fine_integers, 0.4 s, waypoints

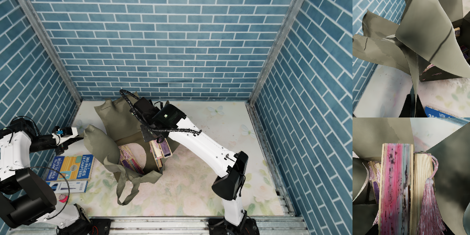R 299 21 273, 50 18 -85, 35 -94 1, 54. L 292 330 239, 51 -70 -50, -85 -32 -42, 5. Camera -132 -58 880, 64 -1 -77, -1 -100 1
29872,2134,27337,-28908,-5240,-8352,5435,29219,33039,23896,19196,-16836,14309,479

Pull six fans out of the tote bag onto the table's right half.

30610,-6000,32618,-28895,-3810,-9376,1423,29213,33035,23895,19196,-16836,14309,310
